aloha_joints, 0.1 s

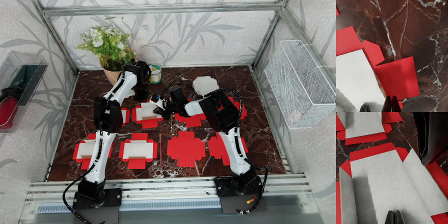R joints 28 131 75 15 -35 -25, 424 42 16, 26 80 -55, 95 -32 -2, 2. L joints -22 150 141 -75 5 -100, 479 96 46, 5 -11 -99, 97 -21 7, 0. Camera -154 3 903, 54 -3 -84, -8 -100 -2
[-0.378, 2.612, 2.466, -1.315, 0.091, -1.739, 0.00, 0.495, 2.294, 1.315, 0.264, -0.611, -0.435, 0.03]

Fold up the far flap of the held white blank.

[-0.378, 2.625, 2.484, -1.343, 0.093, -1.740, 0.00, 0.497, 2.324, 1.308, 0.234, -0.597, -0.433, 0.02]
